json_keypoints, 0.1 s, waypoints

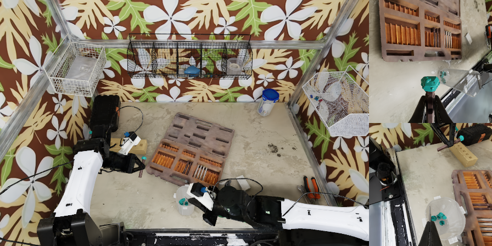R 103 37 192, 31 80 -51, 93 -36 0, 2. L 236 229 180, 18 -63 -76, -33 -77 55, 10. Camera -116 60 885, 63 0 -78, 0 -100 0
{"right": {"points": [65.9, -59.2, 253.1, 92.8, 41.2, 192.2, 113.4, 33.3, 192.2]}, "left": {"points": [214.1, 303.9, 270.8, 231.3, 217.1, 188.3, 241.3, 240.5, 171.4]}}

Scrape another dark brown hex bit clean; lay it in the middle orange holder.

{"right": {"points": [65.4, -58.7, 253.4, 93.4, 41.4, 192.7, 112.1, 34.2, 192.7]}, "left": {"points": [178.8, 257.4, 279.4, 164.2, 162.2, 207.2, 168.9, 174.8, 192.4]}}
